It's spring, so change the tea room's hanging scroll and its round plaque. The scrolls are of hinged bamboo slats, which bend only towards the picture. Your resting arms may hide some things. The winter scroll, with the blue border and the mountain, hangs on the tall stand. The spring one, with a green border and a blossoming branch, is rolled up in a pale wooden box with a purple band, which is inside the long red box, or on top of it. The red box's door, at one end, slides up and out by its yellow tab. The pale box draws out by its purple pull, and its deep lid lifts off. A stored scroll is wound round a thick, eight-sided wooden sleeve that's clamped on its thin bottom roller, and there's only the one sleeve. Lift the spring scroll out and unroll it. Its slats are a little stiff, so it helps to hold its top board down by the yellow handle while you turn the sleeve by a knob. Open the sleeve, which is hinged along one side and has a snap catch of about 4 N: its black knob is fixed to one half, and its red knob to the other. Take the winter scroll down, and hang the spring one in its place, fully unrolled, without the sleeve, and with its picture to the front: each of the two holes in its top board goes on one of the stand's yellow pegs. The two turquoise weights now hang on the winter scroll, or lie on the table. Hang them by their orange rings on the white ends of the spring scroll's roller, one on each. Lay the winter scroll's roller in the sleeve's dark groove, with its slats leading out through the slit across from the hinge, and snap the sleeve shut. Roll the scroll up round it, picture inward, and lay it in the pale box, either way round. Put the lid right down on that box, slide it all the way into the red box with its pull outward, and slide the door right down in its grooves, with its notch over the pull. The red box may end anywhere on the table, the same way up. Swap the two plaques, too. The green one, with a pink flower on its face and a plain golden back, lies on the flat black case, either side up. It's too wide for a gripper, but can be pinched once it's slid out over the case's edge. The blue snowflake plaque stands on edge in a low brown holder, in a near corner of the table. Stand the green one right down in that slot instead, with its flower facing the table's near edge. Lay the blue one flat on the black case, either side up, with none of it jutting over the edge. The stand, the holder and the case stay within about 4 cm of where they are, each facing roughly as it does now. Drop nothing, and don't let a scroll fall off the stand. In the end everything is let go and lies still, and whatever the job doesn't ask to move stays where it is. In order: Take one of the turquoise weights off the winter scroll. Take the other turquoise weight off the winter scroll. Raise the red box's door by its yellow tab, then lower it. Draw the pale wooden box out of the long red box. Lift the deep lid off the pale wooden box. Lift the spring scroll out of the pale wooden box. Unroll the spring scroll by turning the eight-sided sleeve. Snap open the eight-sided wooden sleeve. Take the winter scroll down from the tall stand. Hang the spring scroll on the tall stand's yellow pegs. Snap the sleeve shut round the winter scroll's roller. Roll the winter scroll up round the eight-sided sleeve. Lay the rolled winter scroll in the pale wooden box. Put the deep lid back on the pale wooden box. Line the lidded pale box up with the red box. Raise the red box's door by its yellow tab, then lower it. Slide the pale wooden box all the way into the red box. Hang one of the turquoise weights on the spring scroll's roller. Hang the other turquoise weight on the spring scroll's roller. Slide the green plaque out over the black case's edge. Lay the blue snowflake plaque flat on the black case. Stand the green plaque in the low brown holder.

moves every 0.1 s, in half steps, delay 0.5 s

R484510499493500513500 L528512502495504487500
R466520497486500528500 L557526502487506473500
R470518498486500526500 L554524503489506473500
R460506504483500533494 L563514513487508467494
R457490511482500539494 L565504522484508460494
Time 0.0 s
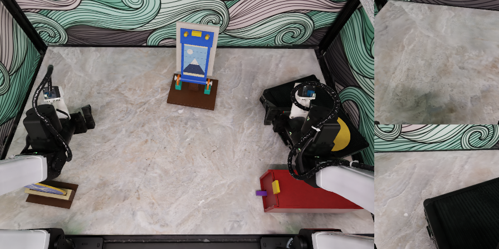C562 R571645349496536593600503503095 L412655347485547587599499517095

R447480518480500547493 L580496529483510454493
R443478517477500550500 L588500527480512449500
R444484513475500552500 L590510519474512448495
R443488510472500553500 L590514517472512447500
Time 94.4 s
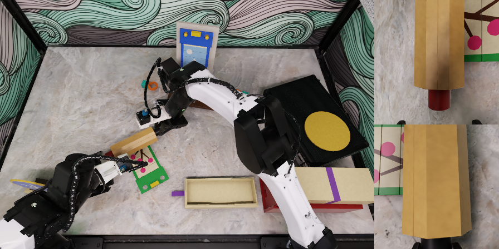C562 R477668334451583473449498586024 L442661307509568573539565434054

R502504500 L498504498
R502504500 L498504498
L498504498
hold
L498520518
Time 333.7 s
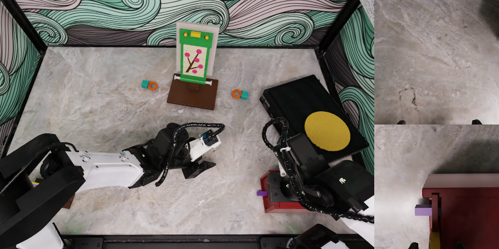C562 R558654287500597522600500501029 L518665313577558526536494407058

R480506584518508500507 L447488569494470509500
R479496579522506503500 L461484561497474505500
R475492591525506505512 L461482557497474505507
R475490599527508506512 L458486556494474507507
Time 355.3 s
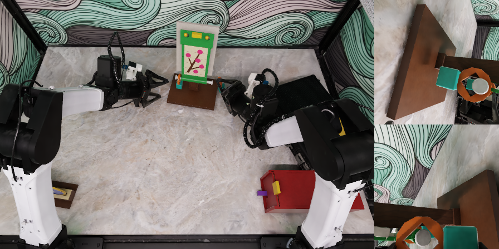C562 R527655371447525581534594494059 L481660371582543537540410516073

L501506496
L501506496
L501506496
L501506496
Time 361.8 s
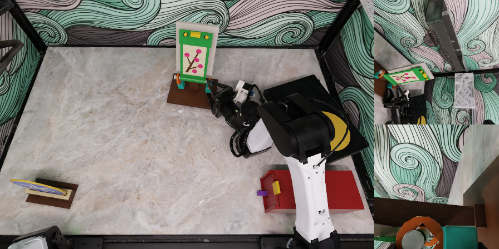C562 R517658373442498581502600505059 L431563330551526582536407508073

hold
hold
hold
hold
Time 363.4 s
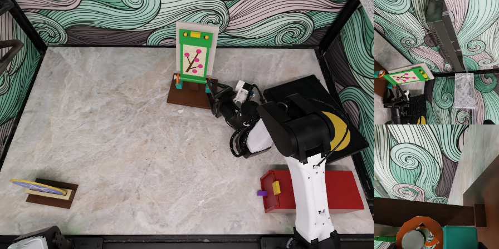C562 R517658373442498581502600505059 L431563331551526582536407508073

hold
hold
hold
hold
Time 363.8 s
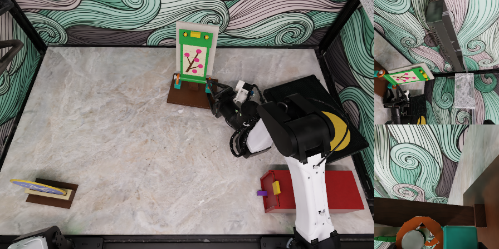C562 R517658373442498581502600504059 L431563331551526582536407508073

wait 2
R500500500500500500515
R500500500500500500515
R500500500500500500514
R500504502
R500506502
R500506502
R511522486489500492500
R520538472479500485500
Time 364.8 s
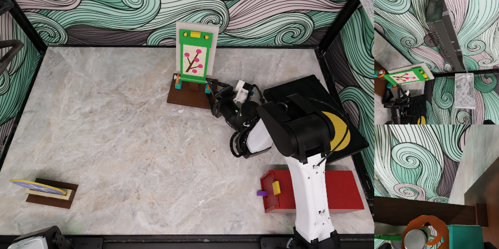C562 R517658373442497581502600505072 L431563331551526582536407508073

R531544458470500477500
R536542456463502474500
R528532473470502479500
R529526478470502479500
R531522478470502479500
R530522476470502479500
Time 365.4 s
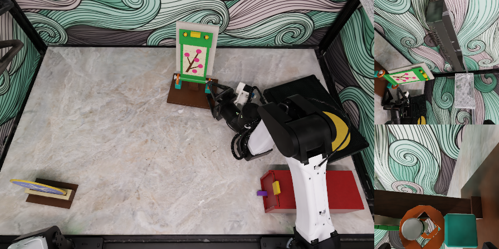C562 R518660368440503580506600501073 L431563331551526582536407508073

R529500479466504478500
R528478483464502476500
R523478486472502480500
R520486494482502486500
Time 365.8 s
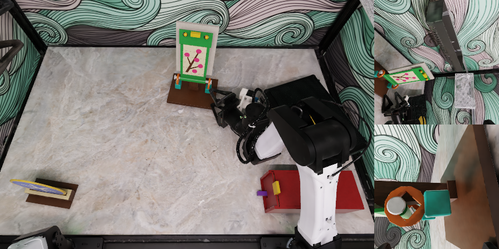C562 R521662364441518579515598488073 L431563331551526582536407508073

R513504499488502491500
R512504502493504496500
R509488508
R508480512
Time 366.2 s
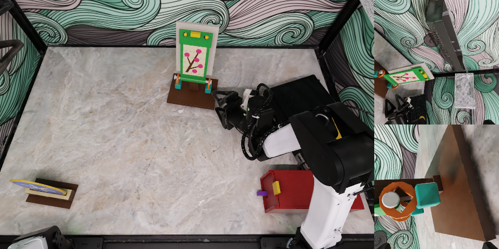C562 R524659360444535575525594475073 L431563331551526582536407508073

R507478514
R505476513506504501500
R504476511
R501482506
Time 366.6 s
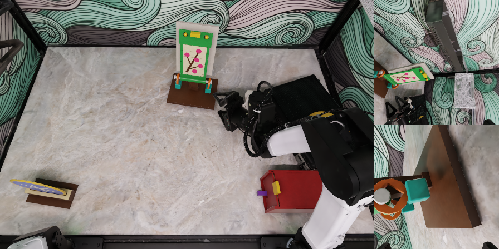C562 R524662359445542572528591469073 L431563331551526582536407508073

R501492504
hold
hold
hold
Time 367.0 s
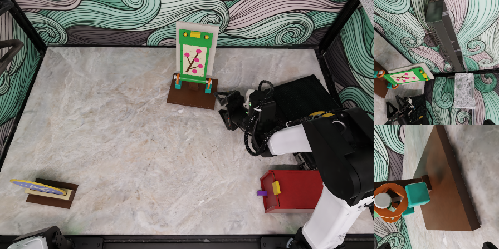C562 R525661360446541573528591469073 L431563331551526582536407508073

hold
R527506489493502494492
R554510477486506487492
R577514465479508481495
R562520460479506481500
R561532452474504480491
R567540445468504477491
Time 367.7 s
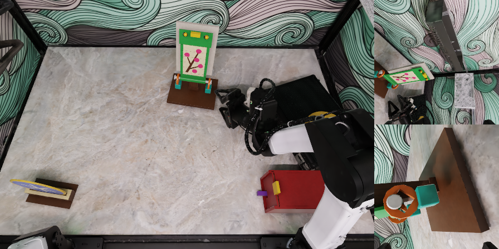C562 R526660361447541574528591470070 L431563331551526582536407508073

R580538439465506474495
R562534450472504480500
R560532449470504479491
R564528450466504478491
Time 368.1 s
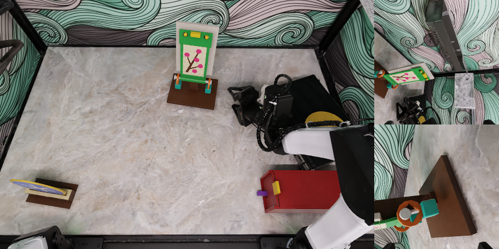C562 R537655360454546576531588465062 L431563331551526582536407508073

R578514451464506476495
R586498459468508475491
R584496458467506473491
R582504452463506474495
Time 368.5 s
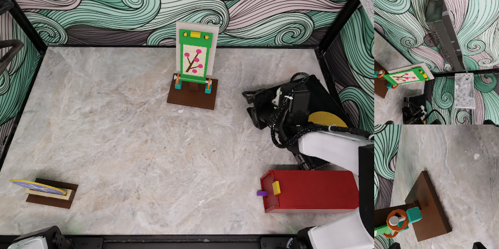C562 R548656355463558573537581455053 L431563331551526582536407508073

R582506450461506473491
R582506450461508473491
R580502449462506476495
R582500450462506476491
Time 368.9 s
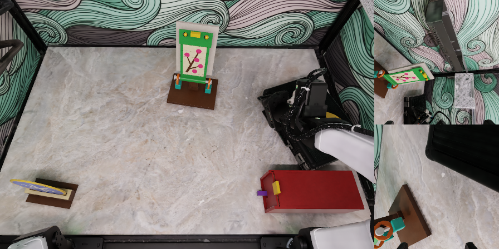C562 R562652352474569568542571444041 L431563331551526582536407508073

R584500450462508476491
R582502450460508475495
R580508451458508477500
R580514449456508476500
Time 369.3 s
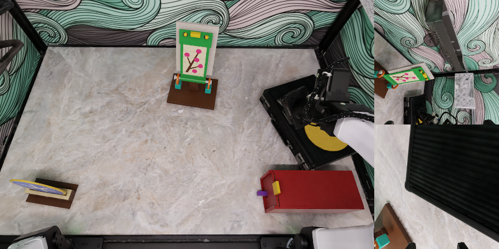C562 R576649349488579559546558433033 L431563331551526582536407508073

R580516449455508478500
R581514447457508479500
R580510449457508479500
R573510452459508481500
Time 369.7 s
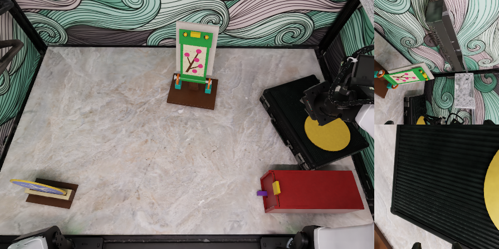C562 R590643347502586552547545424025 L431563331551526582536407508073

R554514458464506486500
R542516466468504487500
R535518471470504490500
R533516478471504492500
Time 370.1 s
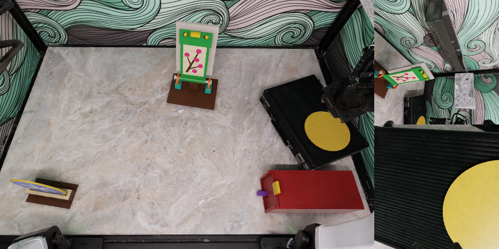C562 R603641344513590541547531417025 L431563331551526582536407508073

R529516479475504493500
R523518478477504495500
R517520477477504495500
R516520481478504495500
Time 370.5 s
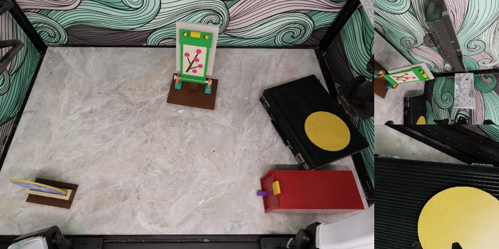C562 R613638341524592530545517412025 L431563331551526582536407508073

R516520481480502498500
R516520481480502498500
R514518482480502498500
R508520483482502498500
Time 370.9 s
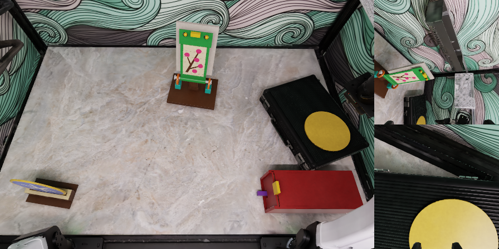C562 R618637341529593525544510411025 L431563331551526582536407508073

R502524482484500501500
R498526481485500503500
R497524483485500503500
R497524483485500503500
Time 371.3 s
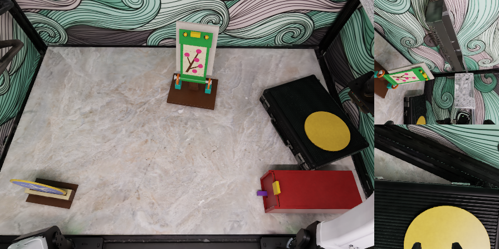C562 R621636341532592522543506410025 L431563331551526582536407508073

R497524483485500503500
R497522487487500501500
R498512491494500501500
R499504496
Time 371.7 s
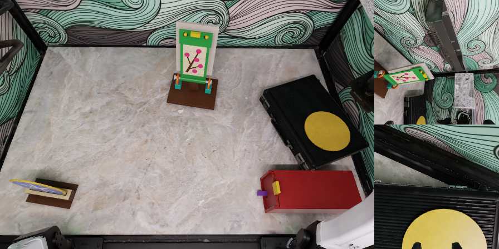C562 R621636341532592521543505410025 L431563331551526582536407508073

hold
hold
hold
hold
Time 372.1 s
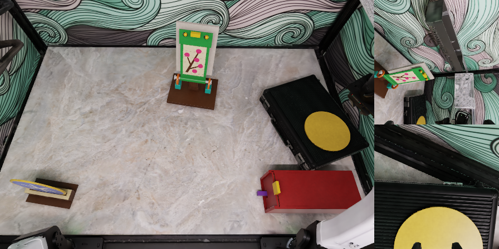C562 R621639339531594516542501409025 L431563331551526582536407508073

hold
hold
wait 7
R516514520503500495500
R535532538507500487500
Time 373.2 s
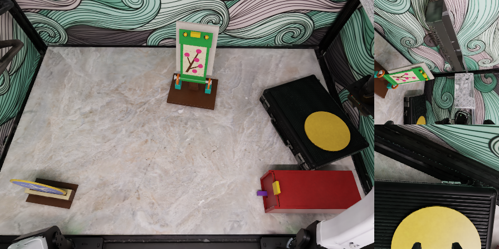C562 R621639339531594515542500409025 L431563331551526582536407508073

R535534538507500487500
R533556529506498483500
R530566521508498479500
R524568511510498482500
R518556514512498484500
R513538515515500487500
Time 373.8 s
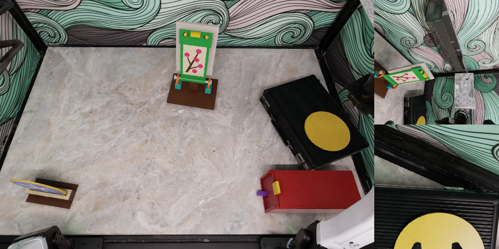C562 R623642342535592517543500410025 L431563331551526582536407508073

R509532514515500489500
R510516512512500492500
R507502514509500496500
R504502509
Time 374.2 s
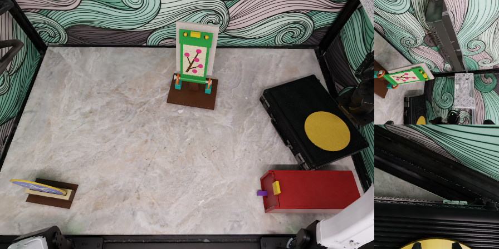C562 R625655340540590516544497410024 L431563331551526582536407508073

R501502506
R488502498
R477502491
R466500485
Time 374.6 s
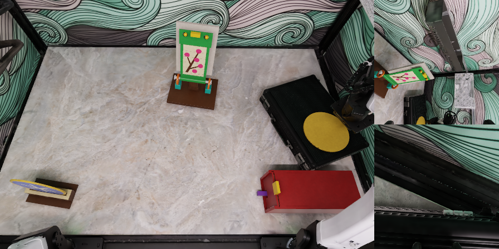C562 R627659341543588520543499410024 L431563331551526582536407508073

R455502478
R452502478
R452502476
R452502476
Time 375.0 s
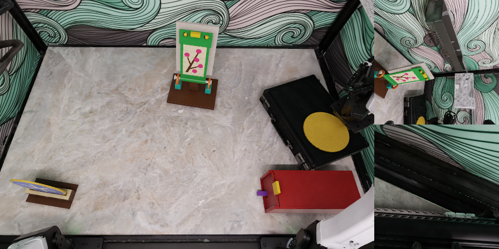C562 R627659341544587521543500410024 L431563331551526582536407508073

R452502474
R453502472497504504500
R455502472497504504500
R455500472497506504500
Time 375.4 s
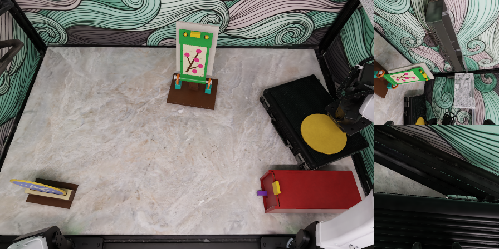C562 R620659339545587523545500411024 L431563331551526582536407508073

R455500470497506504500
R466502477499506504500
R479502481499506504500
R491502486497506504500
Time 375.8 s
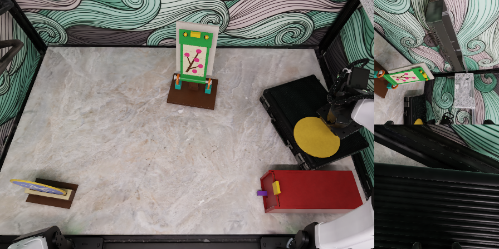C562 R615659337545586523546500411024 L431563331551526582536407508073

R494500489
R496492489
R498484491
R497458493
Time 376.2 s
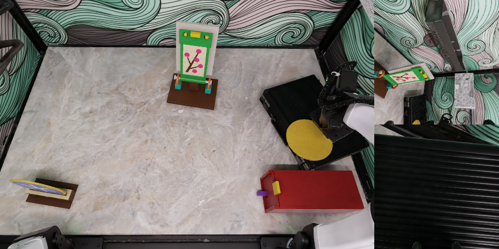C562 R609659334545586523545500411024 L431563331551526582536407508073

R496434497
R498412502
R497404504
R496430499
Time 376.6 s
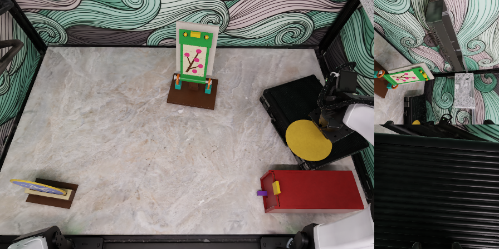C562 R609659333545587522544500410024 L431563331551526582536407508073

R495462495
R495484495
R496486499
R497484505
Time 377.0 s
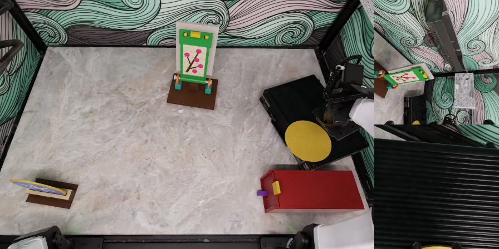C562 R609649333544587521544499410024 L431563331551526582536407508073

R498484508
R498484510506500499500
R500486508
R499492504
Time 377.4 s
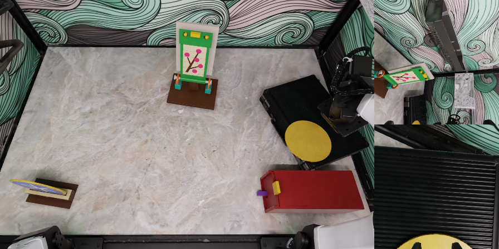C562 R608647332544588519544498410024 L431563331551526582536407508073

R501494504
R501496504
R501498504
hold
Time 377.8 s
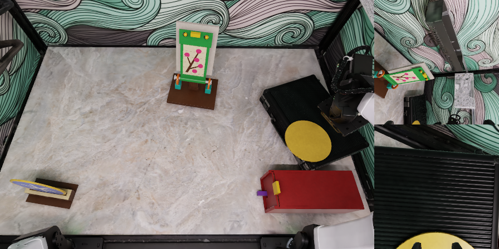C562 R608646332544588520543499410024 L431563331551526582536407508073

hold
hold
hold
hold
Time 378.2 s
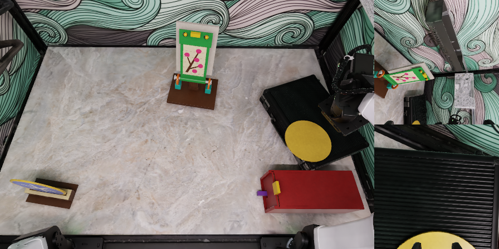C562 R608645332544587521543500410024 L431563331551526582536407508073

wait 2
R471500492500488502500
R441500488502478502500
R418502481502470502500
R410512471500466502500
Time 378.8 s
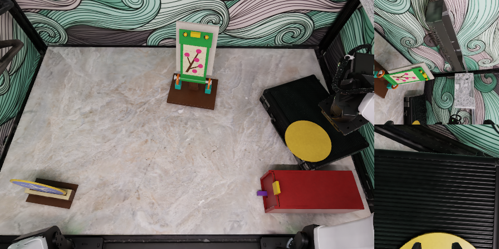C562 R608645333544587521543500410024 L431563331551526582536407508073

R413518467498464502500
R419520467496466501500
R419518469496464501500
R416518470496464501500
R419520469496466501500
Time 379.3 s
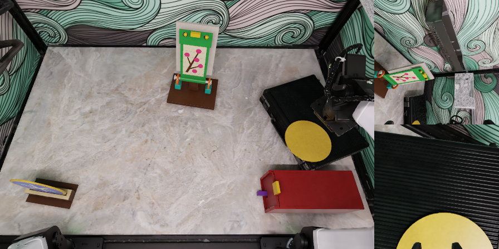C562 R599642332542586530552504415024 L431563331551526582536407508073

R419518469496466501500
R421520467496466501500
R423520468496466501500
R423520468496466501500
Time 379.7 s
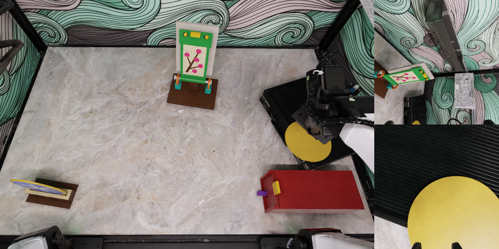C562 R583641328534585540569506428024 L431563331551526582536407508073

R421520469496466499500
R423520469498468500500
R423520469498468500500
R424518472498470498500
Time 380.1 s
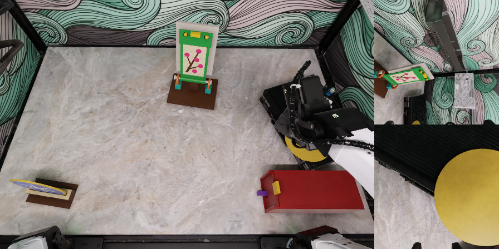C562 R569641324525584547582508443024 L431563331551526582536407508073

R426516474500472498500
R426516474500472498500
R427516477501472496500
R429516479501474496500
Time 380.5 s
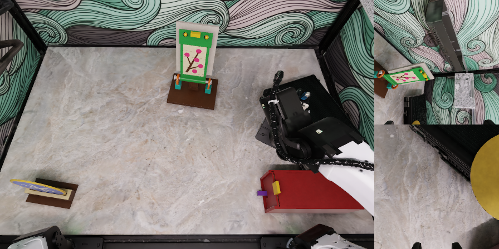C562 R555641320515584553591509460024 L431563331551526582536407508073

R426516480503474495500
R424514482503472495500
R423510486505472497500
R421504487507472497500
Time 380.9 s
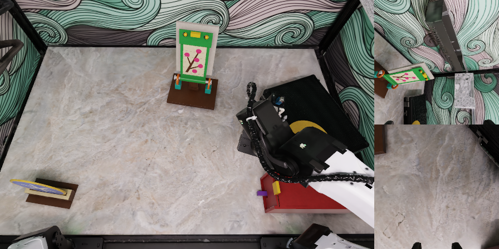C562 R540640316503583556597511479024 L431563331551526582536407508073

R417500489509470498500
R417500489509470498500
R415502488509468498504
R415502488509468498500
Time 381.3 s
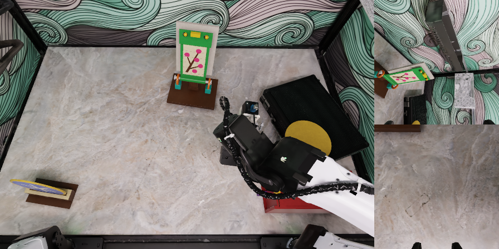C562 R529641312495582556599511494024 L431563331551526582536407508073

R415502486511468498500
R413502486511466498500
R410504483511466498500
R411504485509466498500
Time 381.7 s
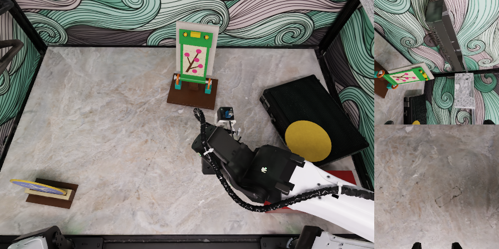C562 R514641308483581557598512513025 L431563331551526582536407508073

R408504483508464500500
R408504481508464500500
R408506479508464500500
R405506476508462500500
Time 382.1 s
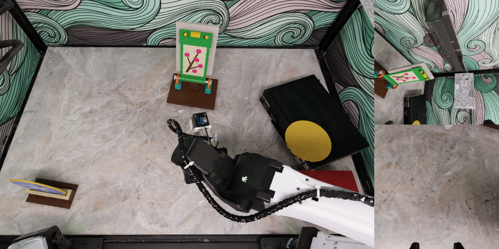C562 R500640304473578556595511530027 L431563331551526582536407508073

R405508476508460502500
R409508477508462502500
R405508474508460502500
R402508471510460502500
